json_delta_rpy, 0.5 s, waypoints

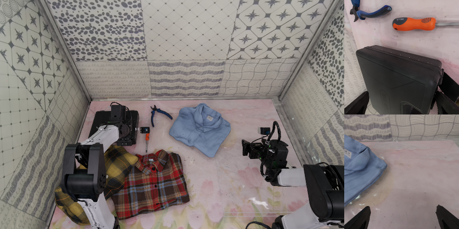R 386 -298 84, 90 9 -43, 6 -100 -6, 94. L 457 298 87, 56 0 -83, -83 0 -56, 94. Camera -112 77 893, 64 0 -77, -1 -100 -1

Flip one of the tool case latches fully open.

{"right": {"position": {"x": 0.1, "y": 0.1, "z": 0.3}}, "left": {"position": {"x": -0.7, "y": -0.1, "z": -15.8}, "rotation": {"roll": -0.1, "pitch": -2.9, "yaw": 0.0}}}
